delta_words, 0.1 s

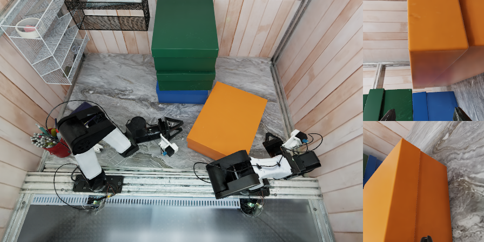R 369 755 358, -4 34 94, 58 78 -26, 0. L -5 752 396, 95 10 31, -9 100 -5, 51. Camera 860, 0 87 49, 100 0 0

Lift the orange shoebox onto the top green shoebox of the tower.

R left 14 down 18 near 4 tipnear 4 cw 1 tipleft 9 L right 12 down 11 away 7 cw 11 tipright 1 close 1
